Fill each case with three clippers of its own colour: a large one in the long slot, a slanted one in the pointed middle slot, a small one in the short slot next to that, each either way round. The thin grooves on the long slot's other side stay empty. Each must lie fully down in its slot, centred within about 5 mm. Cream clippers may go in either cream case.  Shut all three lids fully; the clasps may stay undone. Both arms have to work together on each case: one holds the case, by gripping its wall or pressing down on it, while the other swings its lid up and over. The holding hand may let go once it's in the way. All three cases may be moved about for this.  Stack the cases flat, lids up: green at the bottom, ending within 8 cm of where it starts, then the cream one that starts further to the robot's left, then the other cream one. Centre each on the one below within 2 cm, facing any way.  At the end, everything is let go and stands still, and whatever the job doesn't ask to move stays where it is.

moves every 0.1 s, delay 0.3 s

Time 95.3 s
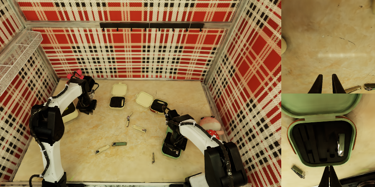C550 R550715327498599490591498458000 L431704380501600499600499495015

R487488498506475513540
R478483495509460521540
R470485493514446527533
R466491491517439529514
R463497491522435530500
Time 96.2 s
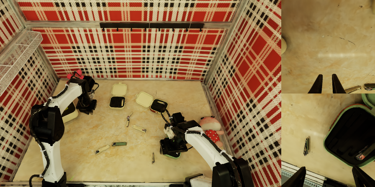C550 R542712323472596495592529525080 L431704380501600499600499495015

R457496501548441530500
R463501503543453525500
R468503505537463522500
R476499508527476516500
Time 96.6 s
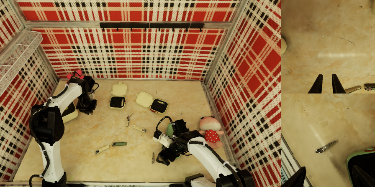C550 R532714320448586500551531580080 L431704380501600499600499495015

R482496509519486512500
R487493509512492509500
R489493505508494507500
R491493503505495506500
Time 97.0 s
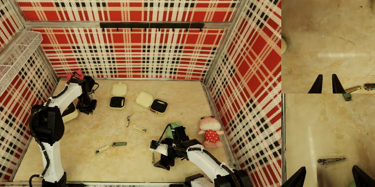C550 R526718320436577504519511598080 L431704380501600499600499495015

R492494501504496506500
R492494500503497506500
R493494500503497506500
R494495500502498504500
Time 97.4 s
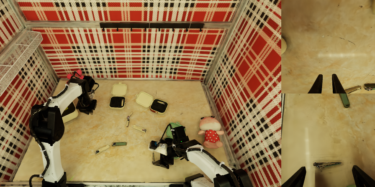C550 R525718322434575506515505599080 L431704380501600499600499495015

R496496500501498503500
R498498500
hold
hold
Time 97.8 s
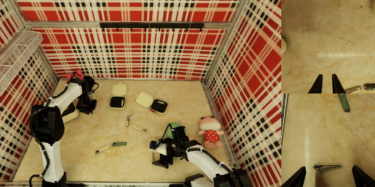C550 R523717322431572506513504599080 L431704380501600499600499495015

hold
hold
R500502500
R499503499
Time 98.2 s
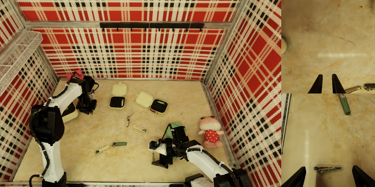C550 R522716322430571506512503599080 L431704380501600499600499495015

R498509498500500498500
R498514497
R499519498
R501520502500502498500
R501518505501502498500
R501514506502502498500
